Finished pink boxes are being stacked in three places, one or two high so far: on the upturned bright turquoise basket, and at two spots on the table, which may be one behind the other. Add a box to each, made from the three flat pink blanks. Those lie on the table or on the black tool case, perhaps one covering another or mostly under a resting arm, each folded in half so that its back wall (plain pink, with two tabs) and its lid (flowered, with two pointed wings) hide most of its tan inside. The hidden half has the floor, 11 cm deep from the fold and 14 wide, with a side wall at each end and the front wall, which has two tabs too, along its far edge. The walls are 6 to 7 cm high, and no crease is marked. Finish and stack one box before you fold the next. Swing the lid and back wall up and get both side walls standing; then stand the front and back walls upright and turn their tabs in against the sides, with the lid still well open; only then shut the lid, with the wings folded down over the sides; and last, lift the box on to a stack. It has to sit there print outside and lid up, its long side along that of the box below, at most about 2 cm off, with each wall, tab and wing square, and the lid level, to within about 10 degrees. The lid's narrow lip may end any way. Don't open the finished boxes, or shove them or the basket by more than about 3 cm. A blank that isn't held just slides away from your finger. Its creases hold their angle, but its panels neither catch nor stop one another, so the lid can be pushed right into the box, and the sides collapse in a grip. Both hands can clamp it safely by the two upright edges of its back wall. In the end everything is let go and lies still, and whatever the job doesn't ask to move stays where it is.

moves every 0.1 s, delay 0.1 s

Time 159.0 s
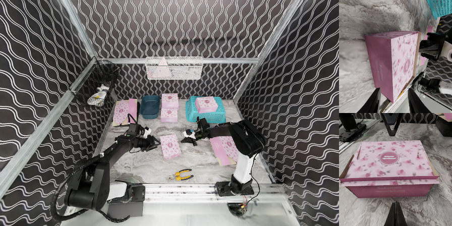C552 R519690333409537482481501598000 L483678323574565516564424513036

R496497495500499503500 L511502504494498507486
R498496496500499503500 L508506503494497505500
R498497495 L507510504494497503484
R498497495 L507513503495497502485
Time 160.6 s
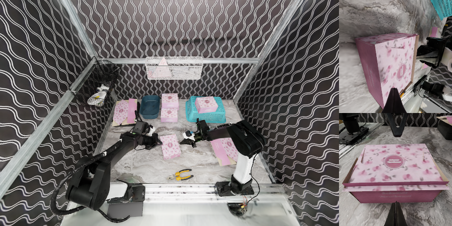C552 R518690331408534481480501598000 L489678325570570515569429515000

L500507499
L500503500
hold
hold
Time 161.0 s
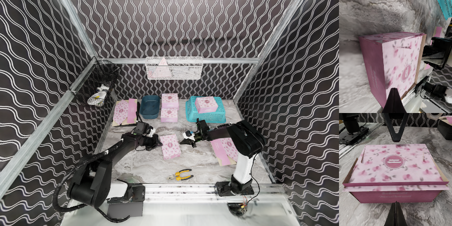C552 R518689331408534481480501598000 L489681324568572514570430517000

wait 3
R496500500 L501502500
R491499500 L501504501
R491499499 L501506501
R493500500 L501507501
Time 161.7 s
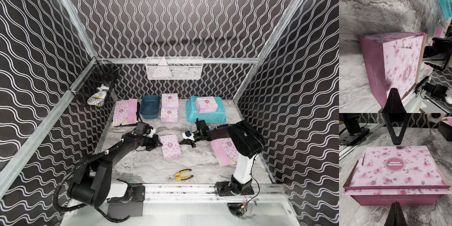C552 R517689330408533480479501598000 L489681324568572514570430517000

R496500502 L500506500
R498500503 L500505500
R499500504 L500503501
R500501504
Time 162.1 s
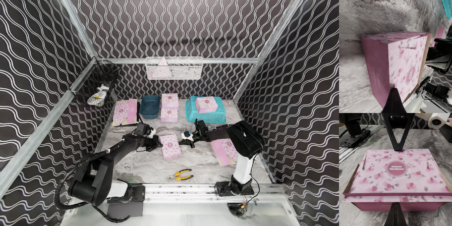C552 R515688329408533479478502598000 L489683324568572514570430517000

R500499504
R500496503
R500492502
R501489501501501497500
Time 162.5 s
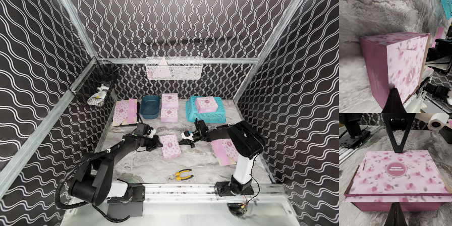C552 R515687330408532479479501598000 L489683324568572514570430517000

R502489500501501494500
R502489500501501492500
R501493503503501493500
R499494505503501494500
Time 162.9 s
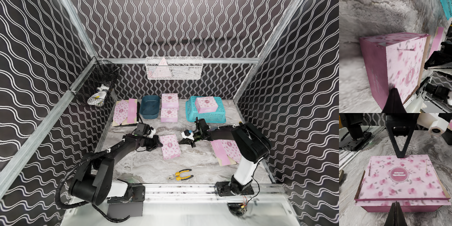C552 R515683328409535479479502598000 L489683325568571515569430516000

R499496506503501494500
R498495507503501494500
R497492508504501495500
R497491509504501496500
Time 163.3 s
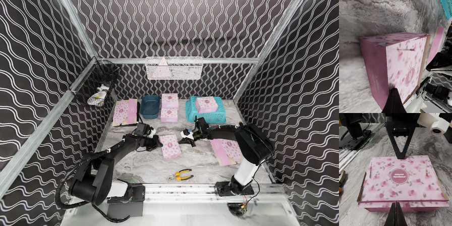C552 R515681328410539479479504598000 L489683325568571515569430516000

R497493508504501496500
R498496507503500497500
R499498507503500497500
R499499506503500498500
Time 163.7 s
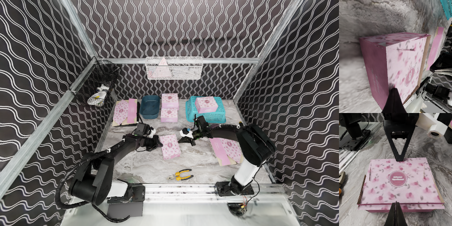C552 R515679329411541479479504598000 L489683325568571514569430516000

R499499507504501498500
R499499507504501499500
R499499506504501499500
R499498505
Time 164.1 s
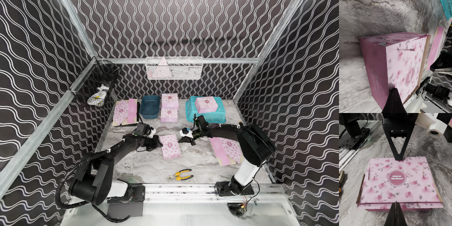C552 R515679329412543480480503598000 L489683325568571514569430516000

R499499503
hold
hold
hold
